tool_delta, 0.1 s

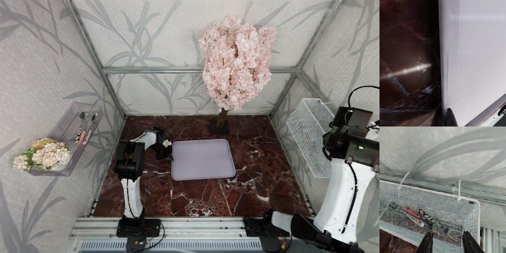R 559 463 298, 81 52 28, 28 8 -96, 31. L -118 872 459, 50 86 -12, 87 -49 6, 4. Camera 890, 0 77 64, 100 1 0

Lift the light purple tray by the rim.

R500499501500499500501 L494512478500500499496
